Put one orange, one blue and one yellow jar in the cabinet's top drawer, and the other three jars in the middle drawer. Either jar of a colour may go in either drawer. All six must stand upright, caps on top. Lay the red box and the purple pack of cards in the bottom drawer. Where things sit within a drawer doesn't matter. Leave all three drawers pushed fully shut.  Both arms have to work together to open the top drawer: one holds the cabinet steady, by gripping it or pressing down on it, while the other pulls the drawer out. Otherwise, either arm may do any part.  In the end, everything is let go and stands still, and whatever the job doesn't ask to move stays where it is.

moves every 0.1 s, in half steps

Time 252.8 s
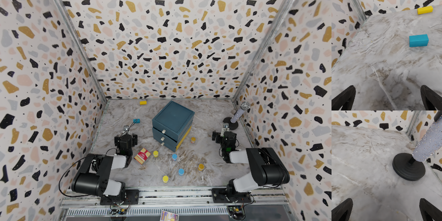C550 R599713379523543587597482484094 L431711369471543586595519523094

R489506491490494501500
R478512482479490499500
R447484476470476499495
R421452477465464500495
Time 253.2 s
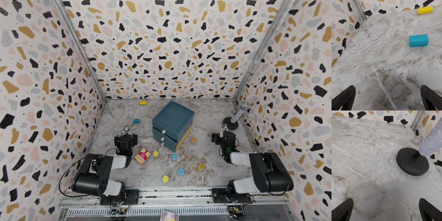C550 R595712376518550584598481491091 L431711369471543586595519523094

R396410480465452500492
R384398476461446500494
R379406466454444499491
R381414458451444497494
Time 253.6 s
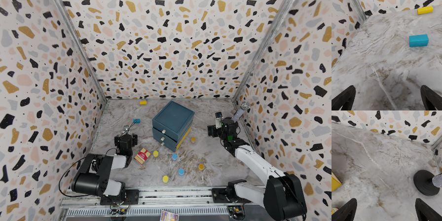C550 R576688378495557582597483518081 L431711369471543586595519523094

R382416456451444497492
R381414458455446497494
R372432469456446495492 L512506491494506499500
R365448474458446496494 L523512481485510498500
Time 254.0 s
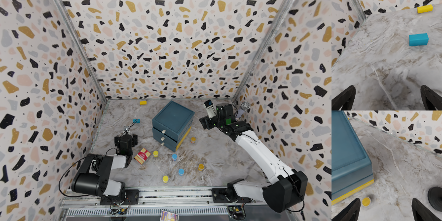C550 R554669376473568569588488547071 L431712369472544585596520522094

R353472481459448495492 L557496466478524494489
R348486487461448496495 L586478456475536492489
R345496495465452496493 L620450450475550488482
R347498503472454497495 L635438445473556487488
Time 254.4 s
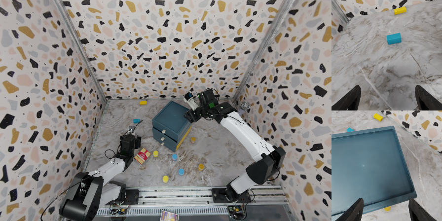C550 R528664378459577548572496569062 L445703364491549586599516501076

R389508504480468498500 L641438437469560486482
R427518501488478500500 L644442432468562488488
R469534493494488499500 L641442430468562488481
R483536497497492501500 L641438430469560489487
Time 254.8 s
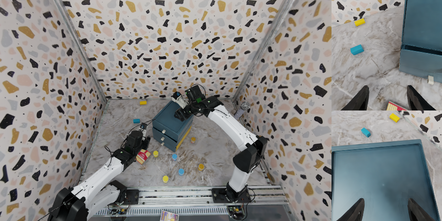C550 R517667379454580539565500576060 L470690357523557579594508467053

R488546500 L627434438474554489484
R488546500 L617436448478548490491
R491538499503496502500 L579458465485532494493
R493530496503496502500 L550474478490520497500
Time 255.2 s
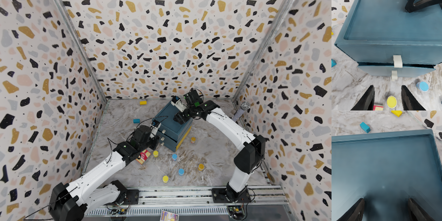C550 R516674379454580539564500577060 L488679351544560567584500446039

R497530494 L521488487494510499500
R500530493 L510492494497506498500
R501530491493498496500 L508490498
R502532489492498493500 L507488500
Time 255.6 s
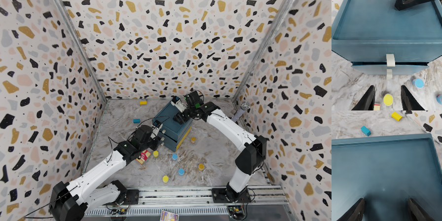C550 R515674379452578540564500577060 L489679350546562564582498443039

R503532490492498493500 L506488501
R504532489492498493500 L506488501
R504530489492500493500 L505488503
R506530490491500492500 L503492502
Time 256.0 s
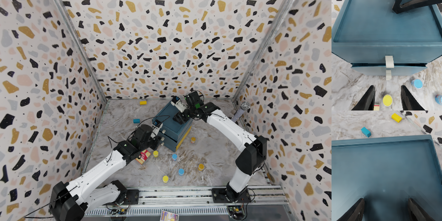C550 R515674379451577541564499577060 L490678350546561564582498443039

R506530490491500492500 L502496501
R504530489491500492500
R504530489491500492500
R504530489491498492500
R504530489491498492500 L512504512
R504530489491498492500 L523508525504500498500
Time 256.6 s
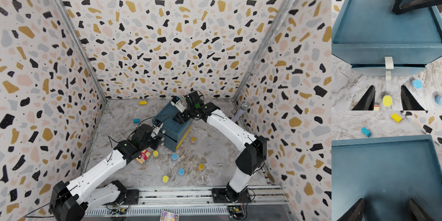C550 R515674379451577541564499577060 L490679351546562563582498443039

R504538489491500492500 L533514538
R504546489491500492500 L539512544505502496500
R505546487489500491500 L535506544505500496500
R505546487489498491500 L532496540505500496500
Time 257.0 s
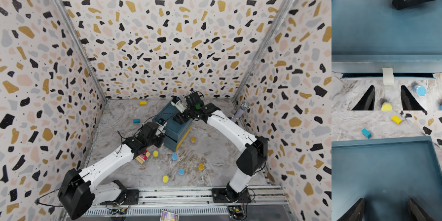C550 R515674380450576542563499577060 L495684356545565561582498443039

R505546487487498490500 L522486527508500495500
R505546487487500490500 L513484517508500495500
R508546486485500489500 L507486509508500495469
R508546486485500489500 L505488508505500496469
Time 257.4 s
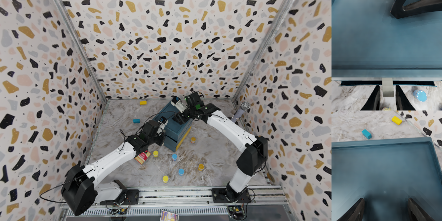C550 R514674380449575542563499578060 L496683358546564562582497442019

R508546486485500489500 L505490508505500496484
R508546486487500487500 L505490508506500497494
R508546486485500489500 L506490506506500497494
R508546486485500489500 L505490508505500496494
R508546486487500487500 L490494489504500498490
R508546486485500489500 L476498470503498499490
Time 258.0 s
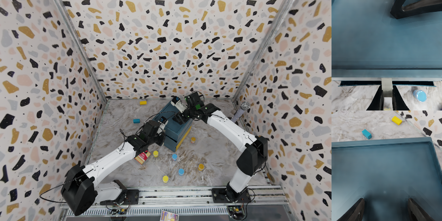C550 R514674380449575542563499578060 L496683357546563562582497443014

R508546486485500489500 L451502437502498501490
R508546486487500487500 L431506408499498502490
R508546486487500487500 L419508392
R510546487487500487500 L416508390497498505490
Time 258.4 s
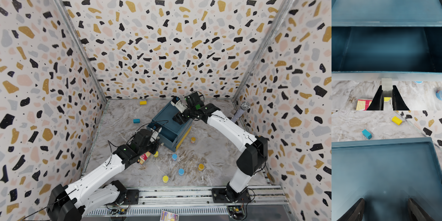C550 R514674380449575542563499578060 L486684344546563563582497443014

R510546487487500487500 L420508395
R510546487487500487500 L424506400
R510546487485500489500 L441500419500500500490
R510546487485500489500 L457494435504502498490
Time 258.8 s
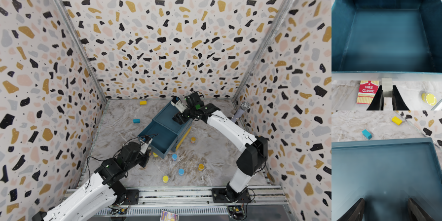C550 R514674380449575542563499578060 L476684329546563563582497443014

R508546486487500487500 L477494463
R510546487487500487500 L491492483
R513528482483500485500 L501488498505502496524
R515512479481500484500 L503488499505502496524
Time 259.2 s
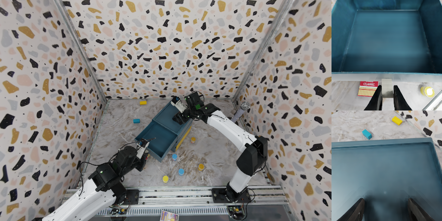C550 R514674379450576541563500578060 L474683326546561564582497443027

R513496482483500485500 L503490499504502498519
R511480485487500490500 L498500496
R522456467497500498500 L497500477496510507500
R534432450506500506500 L497498461492520509500
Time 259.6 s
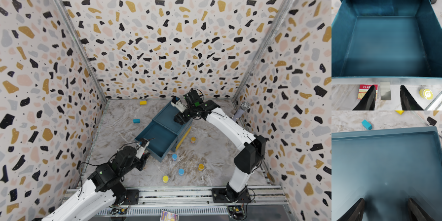C550 R517674376455582535563501577060 L475681326549559564581497441037

R558432418515498514500 L480470458490534513500
R576432394523498520500 L464450463488546516500
R577454408529496526500 L428442511486538520500
R566476439529496529500 L418454540484538523500
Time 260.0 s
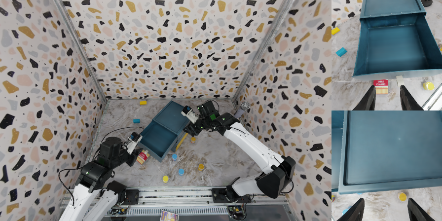C550 R530672357452579538563501578060 L463666330547561564578504438037

R546522497532494528500 L407504568474532524500
R529550533534492529500 L408536578469530521500
R519570562537492528500 L413562574469528517500
R514572578539492528500 L414570575474522513500
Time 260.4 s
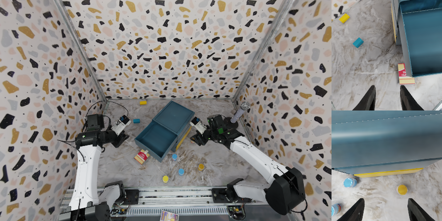C550 R541693356448575540564503577060 L444671348541576551575504434037

R513564584540494526500 L424576567476518509500
R513566584537494524500 L432572560479514504500
R509540568531496518500 L455552541486510501500
R505516554526498515500 L470538524488504497500
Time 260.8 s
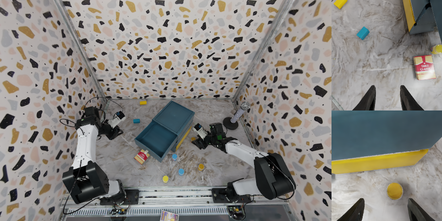C550 R547714361445572542565505576060 L433681360540581542572501430037

R491474546527496513500 L490520501490502497500
R487458541525496512500 L498510492491502495500
R487456534522496510500 L501510487490500494500
R490462529518498508500 L502512485490500494500
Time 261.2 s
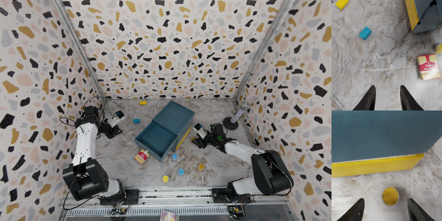C550 R546713364443568546564503576060 L431681361540581542571502429037

R492466525514498508500 L504512486488500493500
R494470522512498507500 L504512486488498493500
R495476516509498505500 L505512484488498493500
R495482513508498502500 L506508485491500495500
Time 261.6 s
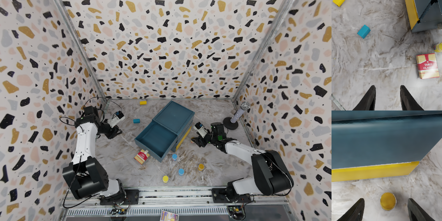C550 R546711366441565548564501577060 L431683360540582540571499430037

R497486510 L507504488493500496500
R499490506 L506504494
R499496502 L504502498
hold
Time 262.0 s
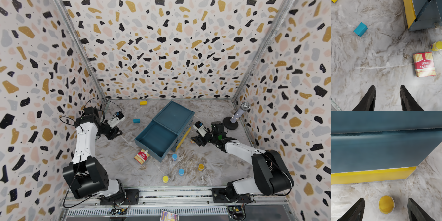C550 R545709367440563549563500577060 L432683359541583538571497430037

hold
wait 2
R499514506503502502500
R496528514508502502500
R497560512506502501500
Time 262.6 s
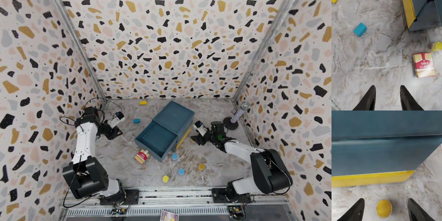C550 R545710369440561551563498577060 L432683359542583538571496430037

R500590500
R504594489494502499500
R505580487494502499500
R506544494
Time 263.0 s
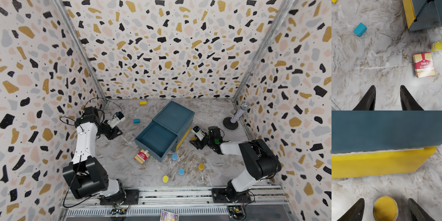C550 R545724368440564548563501578060 L432683359542583538571496430037

R505522496
R503512495500502500460
R503514490498502499460
R504516489497502498460
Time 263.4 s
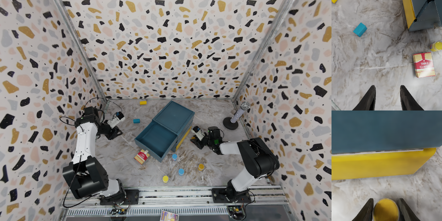C550 R544724369440562550563499578035 L432683359542583538571496430037

R505518487497502498466
R508504482489504496466
R513492473481506493466
R505448459479508492490
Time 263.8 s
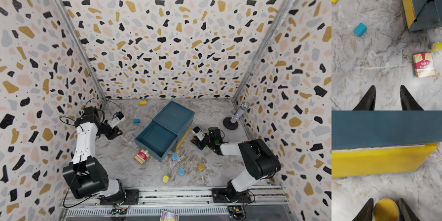C550 R546724367441565548564501577035 L432683359542583538571496430037

R493404452482508494490
R469366447490506497490
R456358437493506496490
R454370424489506496490
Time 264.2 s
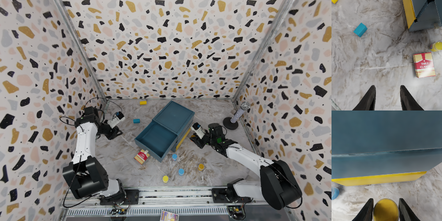C550 R538701360440563549563499578035 L432683359542583538571497430037

R460382418485508494490
R463380420486510492490
R464374423490510494490
R457372431493510496490
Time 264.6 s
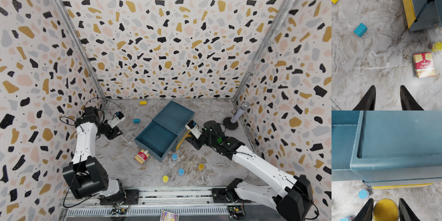C550 R527679348439564547561499579035 L432683359542583538571497430037

R453376438495510497490
R434398459497506498490
R418420482498504499490
R397464514498504499490
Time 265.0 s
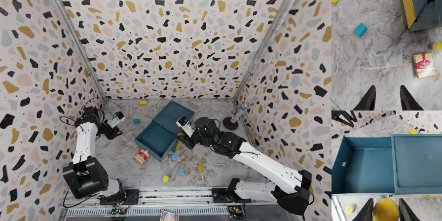C550 R512662341436563545557500582035 L432683359542583538571497430037

R379488533498504499490
R367500549500502500490
R354498558
R358488560507502509490
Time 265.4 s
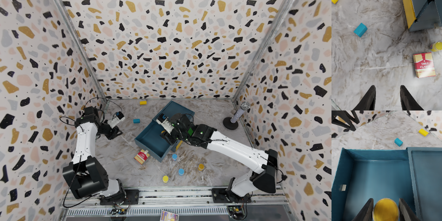C550 R491668347440568541556500583035 L432683359542583538571497430037

R363484556507500509490
R397476544507500511490
R429472530506502510490
R467472513505502508490
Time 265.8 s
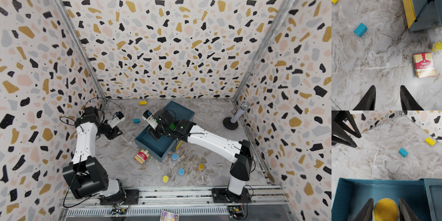C550 R475669354438567541555500584035 L432683359542583538571497430037

R482468508505502508490
R492474502504502505490
R495480501504502505490
R495480501504502505490
R495480501502502504490
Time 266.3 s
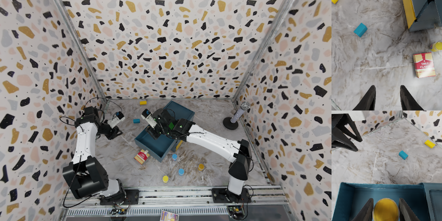C550 R473668354437566542555500584035 L432683359542583538571497430037

R495480501
R496484500
hold
R501506498
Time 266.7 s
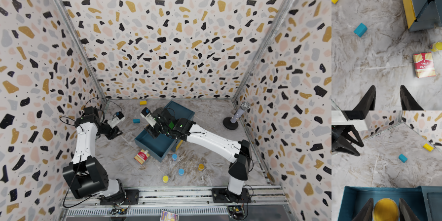C550 R472665354436564543555500583035 L432683359542583538571497430037

R502506501
R502506501
R502506501
R502504501
R502504501
hold
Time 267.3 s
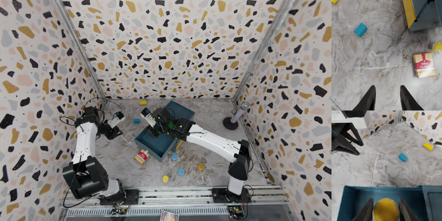C550 R473666354437564543556500583035 L432683359542583538571497430037

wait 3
R492504505502500504490
R485512510503500506490
R483544513505500508490
R483578513504500505490
